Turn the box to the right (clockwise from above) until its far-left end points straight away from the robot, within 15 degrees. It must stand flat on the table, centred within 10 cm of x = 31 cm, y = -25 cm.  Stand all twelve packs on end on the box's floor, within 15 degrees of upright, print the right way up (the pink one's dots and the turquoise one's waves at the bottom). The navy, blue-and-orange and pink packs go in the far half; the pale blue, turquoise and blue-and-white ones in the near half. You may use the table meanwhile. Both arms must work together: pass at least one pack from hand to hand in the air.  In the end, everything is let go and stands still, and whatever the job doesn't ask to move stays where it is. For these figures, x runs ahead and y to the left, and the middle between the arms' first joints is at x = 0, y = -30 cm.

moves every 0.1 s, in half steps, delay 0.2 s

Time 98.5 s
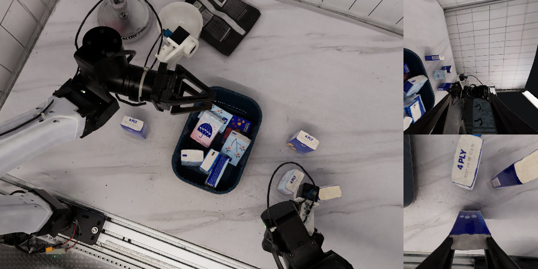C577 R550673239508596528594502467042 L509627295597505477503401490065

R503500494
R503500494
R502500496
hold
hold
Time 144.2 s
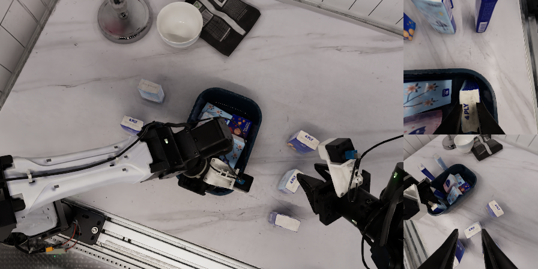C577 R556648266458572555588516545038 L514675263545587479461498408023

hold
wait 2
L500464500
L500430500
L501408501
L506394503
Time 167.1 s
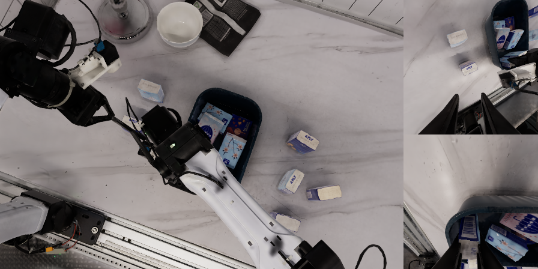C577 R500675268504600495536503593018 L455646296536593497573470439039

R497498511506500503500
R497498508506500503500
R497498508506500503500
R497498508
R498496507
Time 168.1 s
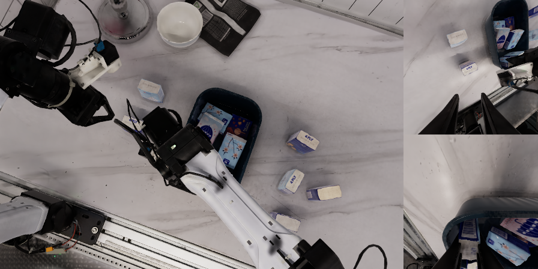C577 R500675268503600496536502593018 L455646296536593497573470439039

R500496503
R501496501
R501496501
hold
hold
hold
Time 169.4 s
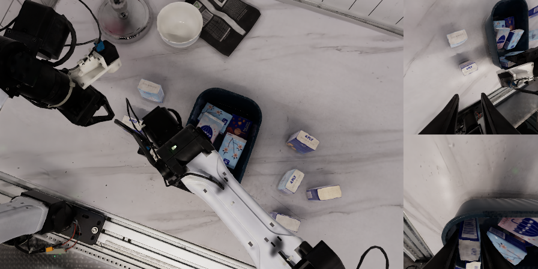C577 R500675269502600498536501593032 L455646296536593497573470439039

R500468500
R499438501
R500430500
R506438495
R512450486
R536456483499512499500
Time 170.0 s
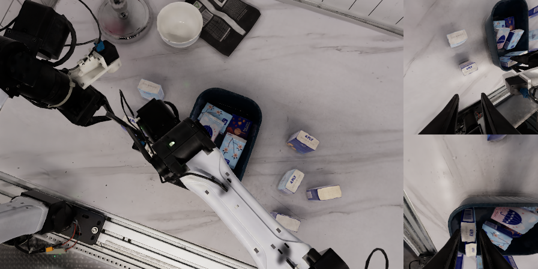C577 R498665271501600499536500593032 L455646296536593497573470439039

R557458482500522500500
R574468477501530501500 L530506500501498504506
R580478483504536502500 L559512500502496509506
R577492483506536503500 L582518500504496513500
R546500493506526503500 L558518507504492513500
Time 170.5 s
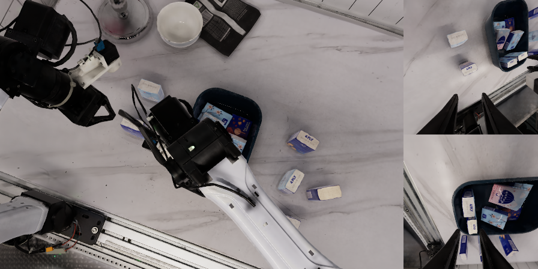C577 R509657267501600500547500588032 L459646295535593497573471438044

R544500498507526505500 L556520516504488516505
R547498500507528505500 L564518520508486517505
R564500493507532505500 L583518519509488519500
R545496499507526505500 L561512519509490513500
R545496499507526505500 L560512524511488515506
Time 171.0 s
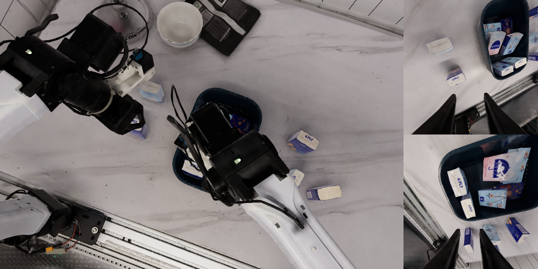C577 R521655264499600502562499579032 L473650293528596497575477438049

R550498498507528505500 L566512521512488516506
R564500490507532505500 L586516519513490518500
R548500496506524503500 L565516514509492513500
R545498499507524505500 L560516518511488515506
R548500496506526503500 L564514517512488516506
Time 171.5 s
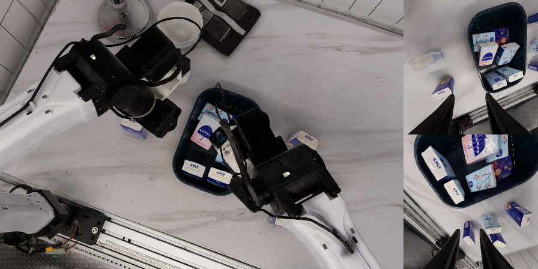C577 R532652262497600506575498566032 L487653293521598500578484439054

R561502490506530503500 L583518516512490519500
R548498496506526503500 L561518507508492517500
R541500497506522503500 L546520506508492517506
R537504496504520504500 L537518507508490517506
R540506493503520503500 L544516509508492517500
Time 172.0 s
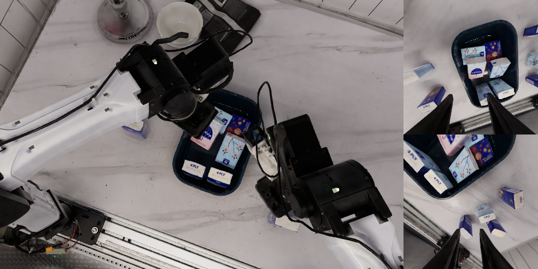C577 R542650260497599510584497554032 L500655294515599504581490442062

R537502496504520504500 L542520505506494516500
R527502500504516504500 L530520503506496516500
R520506498503512503500 L520516504506496516500
R513508499500510503500 L514512503507498513500
R506510500500506503500 L508518506505498512500
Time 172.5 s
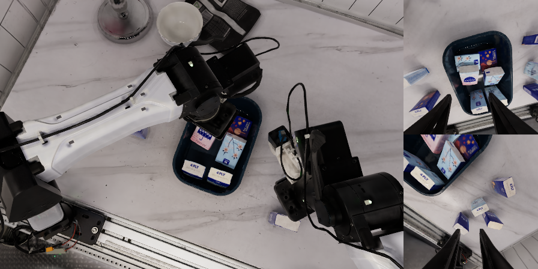C577 R550649259497599512590497544032 L509657295510599507583495444065

R501510501 L504524504505498512500
R499510501 L503528506507500510500
R499510501 L504532504507500510500
R499510501 L504530504505500509500
R500508503 L503530503504500510500
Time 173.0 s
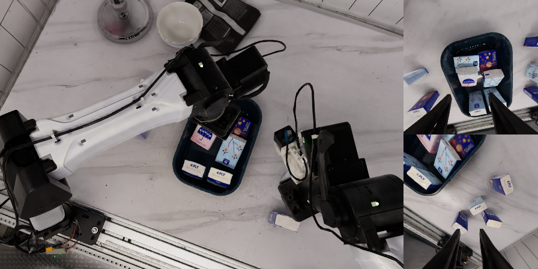C577 R550649258497599512591497542032 L510658295509599507584497445065

R498504504 L500528503504500510500
R498500504 L500526503504500510500
L500524503505500509500
L500522503504502510500
L499520501502502509500
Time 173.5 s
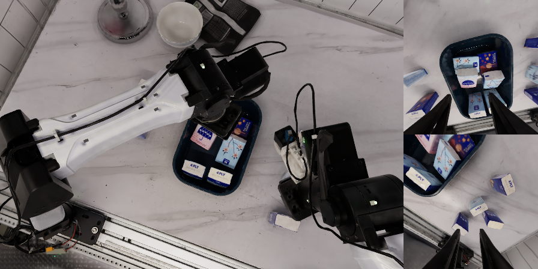C577 R550650259496599513591498541032 L510659296508599508584497445065

L499512501503500506500
hold
L500496500
hold
hold
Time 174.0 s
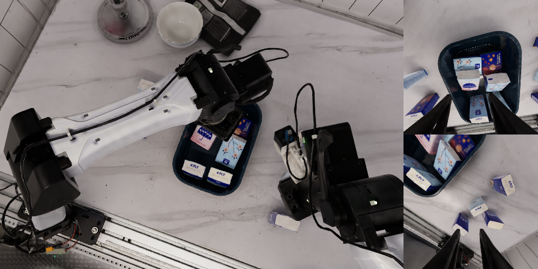C577 R550650259496599513591498541032 L510662296504599509584501445065

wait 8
L500498503497500500500
L500500506493498501500
L498500507490498504500
L500502511487496504500
L498510510486496505500
L491516511483494508500
L488516511483494508500
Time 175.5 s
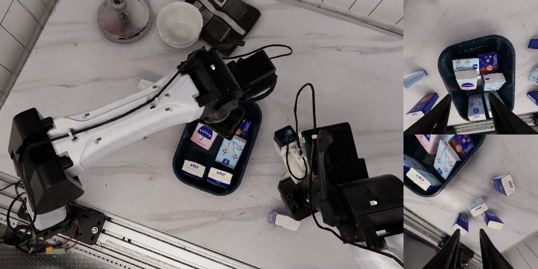C577 R550650259496599513591498541032 L512661296505600507584500446065

L490514509483496508500
L490514509481496506500
L491512508481496506500
L491512505484498506500
L491512502488498505500
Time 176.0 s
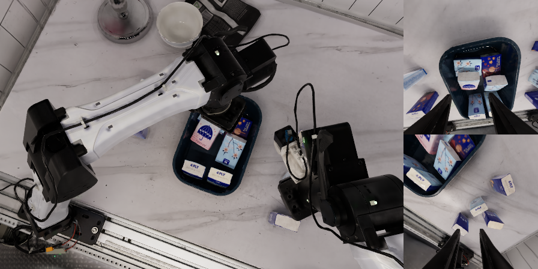C577 R550650259496599513591498541032 L511662298502600500586498449065

L492520497491500505500
L494528497493500504500
L494534497493500504500
L497536497494500503500
L499532499
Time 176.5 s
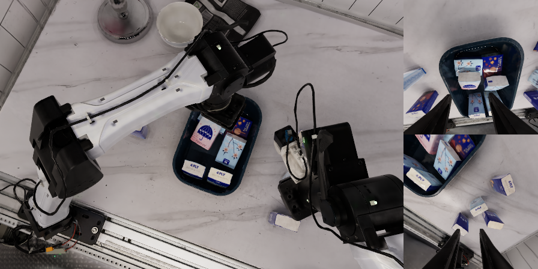C577 R550650259496599513591498541032 L511663298501600497586498450065

L500532500
L501530501
L501528501
L501520501
L500516500
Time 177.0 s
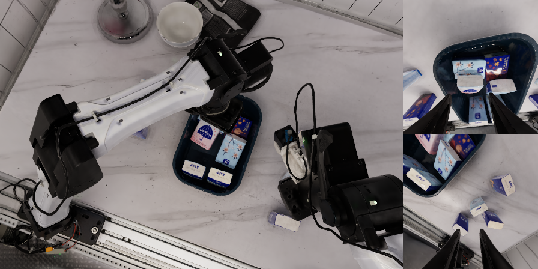C577 R550650259496599513591498541032 L510668298500600497586498450065

L499512501
L499510501
L497510500
L497510500
L496510498
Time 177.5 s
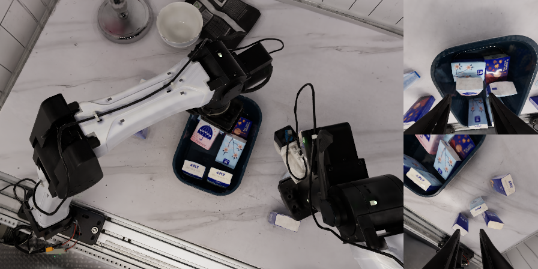C577 R550650259496599513591498541032 L511668298501600497586498450065

L496510498
L497510497
L499508499
L499506501
hold
hold
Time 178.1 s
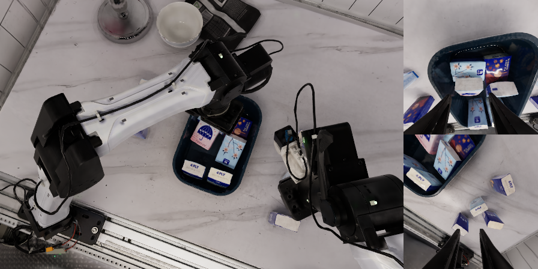C577 R550650259496599513591498541032 L511669298500600496586498450065

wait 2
L499512501
L500522500
L500524500
L503522503
L506520503
L506520503
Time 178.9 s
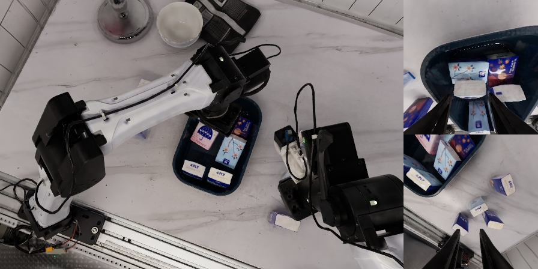C577 R550650259496599513591498541032 L510673297499600495586498450065

L504520502
L504520502
L504520502
L504514502
L506508503
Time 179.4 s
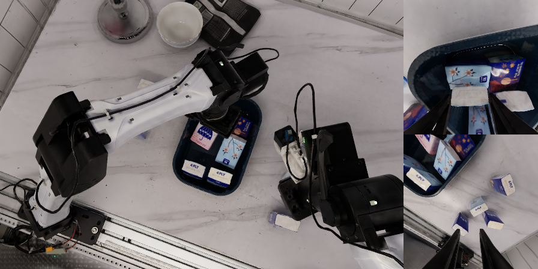C577 R550650259496599513591498541032 L510677297499600495586498450065

L504504502
L504504502
hold
hold
hold
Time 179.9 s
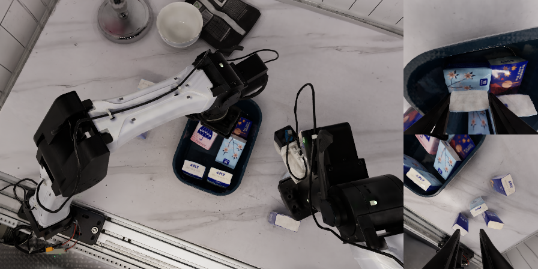C577 R550650259496599513591498541032 L510677297500600496586498450065

hold
hold
hold
L499500499499500501473
L499500499499500501473
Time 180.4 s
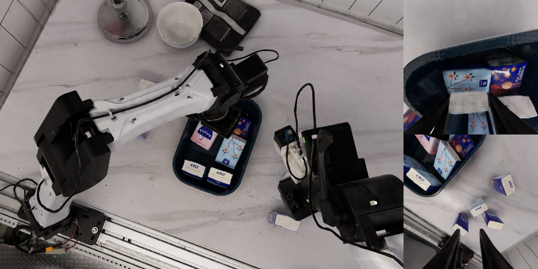C577 R550650259496599513591498541032 L511678297500600496586498450065

L499498499500500500485
L500498500500500500494
L500498500500500500494
L500498500500500500494
L500460500500500500504
L500422500
L501388501
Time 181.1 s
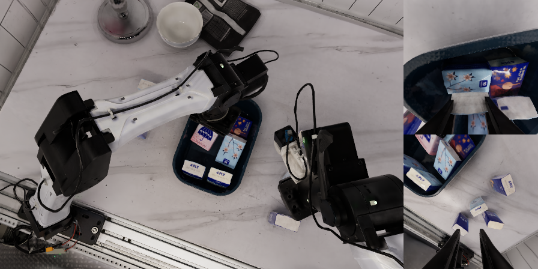C577 R550650259496599513591498541032 L510678297500600495586498450044

L499376499
L489396491
L482420487495500507500
L464444479503500506500
L450456473510498502500
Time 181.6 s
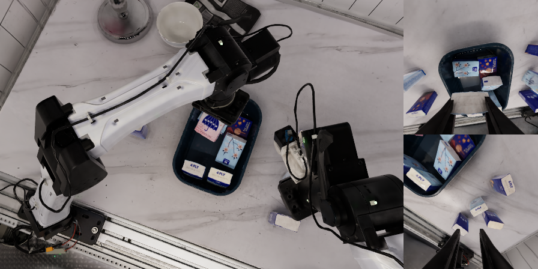C577 R550650259496599513591498541032 L513656299504600498586496450044

L431460466524494494500
L430438472543492479500
L461432487544494473500
L472438496548494469500
L470458500551492469500
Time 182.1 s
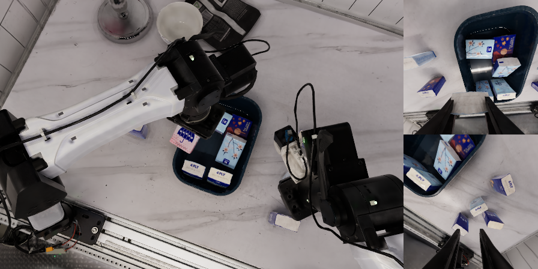C577 R550650259496599513591498541032 L497653290500600504587502451044

L472478499540492479500
L466468496545492475500
L467462500551490469500
L470472500542490475500
L465464497545490472500
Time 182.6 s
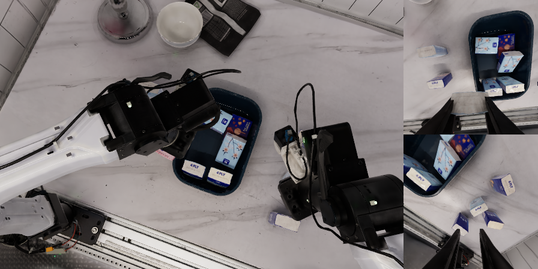C577 R550650259496599513591498541032 L487652285510596526588504453044

L465464500551488469500
L469474499541490476500
L462466500544488473500
L459464500549486471500
L463474499541488476500
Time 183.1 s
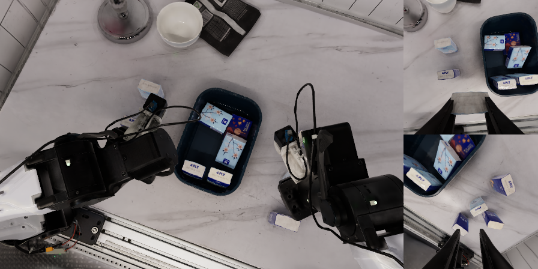C577 R550650259496599513591498541032 L477650281518587545590504456044

L456476497544486473500
L452484498546484471500
L458492495539488477500
L455498501539484475500
L456508502541482473500
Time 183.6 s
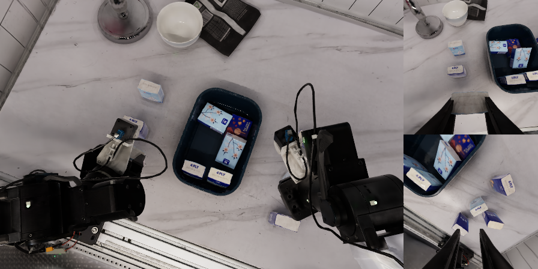C577 R550650259496599513591498541032 L466653275526574562590505456044

L449526495541484476500
L453532500535482476500
L463526510531480474500
L473518512525482474500
L485516514521486478500
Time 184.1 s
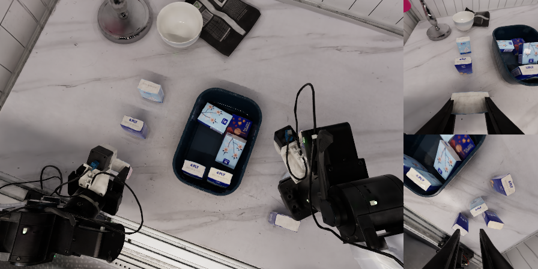C577 R550650259496599513591498541032 L458662272529560575592506461044

L497512511514490479500
L502512511511494482500
L510502507509496483500
L511498506511498485500
L511498506509498486500
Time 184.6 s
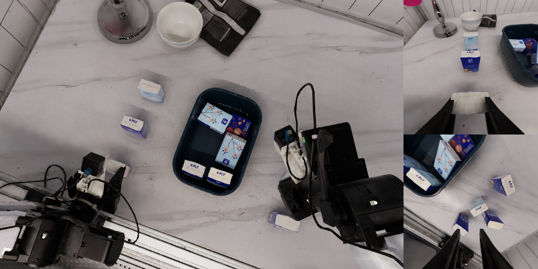C577 R550650259496599513591498541032 L455669272527555579594504466044

L508502506509500489500
L508502506509500489500
L508502506509500489500
L508502506509500489500
L508496506509500489500
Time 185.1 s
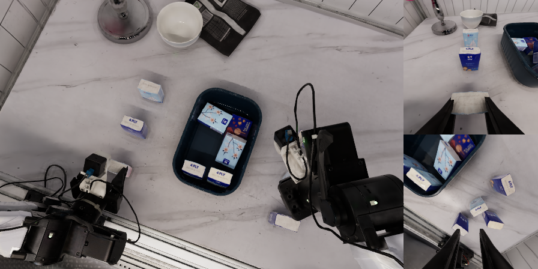C577 R550650259496599513591498541032 L455672272527555579594502466044

L507492505507500490500
L506492503506500492500
L504492504506500495500
L504492504506500495500
L504492504506500495500
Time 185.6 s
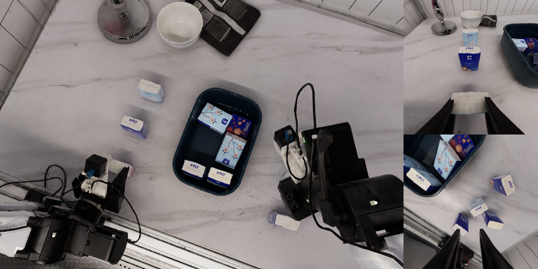C577 R550650259496599513591498541032 L456672273528553580594501466044

L503492503506500495500
L503492503504500496500
L501494501
L501494501
L501496501
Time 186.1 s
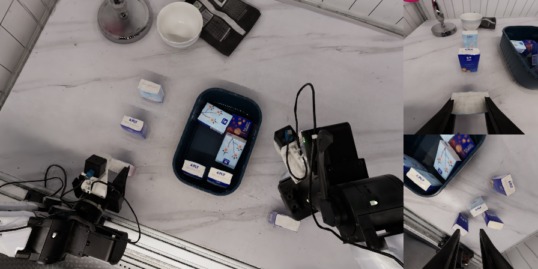C577 R550650259496599513591498541032 L456672273529551581594500466044

hold
hold
hold
hold
R481506512504514499505 L500500500500500500526
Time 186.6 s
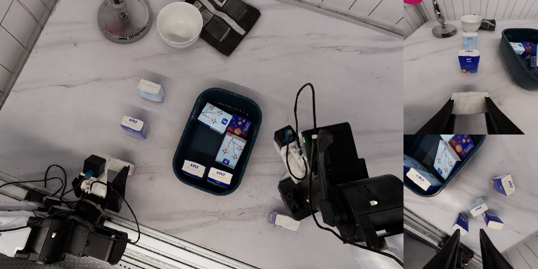C577 R550650259496599513591498541032 L456671273529550582594499467044

R465510524508528500505 L500500500500500500526
R450514535511542500508 L500470500500500500516
R446518542514550501505 L500440500
R465514535511540500500 L501442499
R466510537513544499505 L499432499
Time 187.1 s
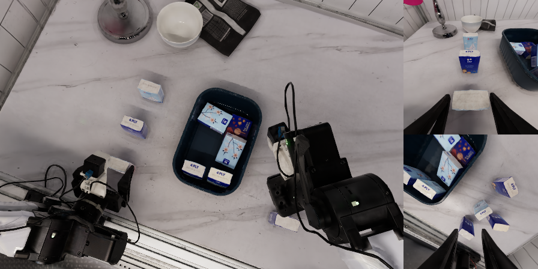C577 R543652261498599516596498529041 L456669273529550582594500467069

R464510541514546498505 L490430501500500508500
R470510536511538498500 L490444501500500508500
R465514535513540499505 L491466502500500506500
R465512538514546498505 L487494501501500510500
R454514545517552498508 L490498501500500508500
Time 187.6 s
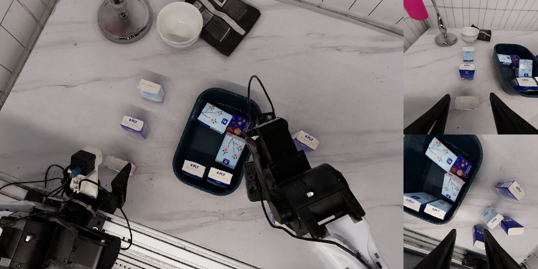C577 R536653266502598522600496508048 L457656273531549581594496467069

R447516546519554496506 L494498500
R453516546519556496508
R457514545519556496505
R472512534516544496500
R480512529514540498505
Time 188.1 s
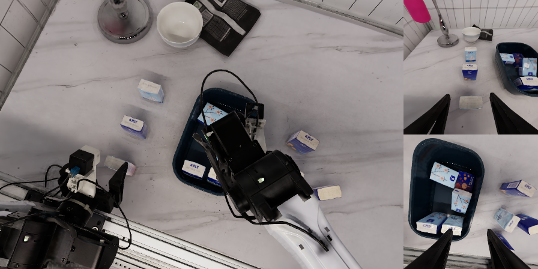C577 R525656274510596528598496480060 L456656274529549582594500467069

R486512524513534496505
R485514525510530496500
R485514519509526495500
R491514514506522495500
R500516511505516493500
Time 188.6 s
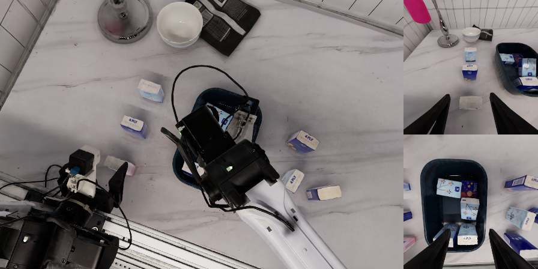C577 R520657278514594532592499462064 L456656273529550582594500467069

R507520510505510493500
R509524510502506493500
R511528509502504493500
R511528506500504492500
R511526503500504492500
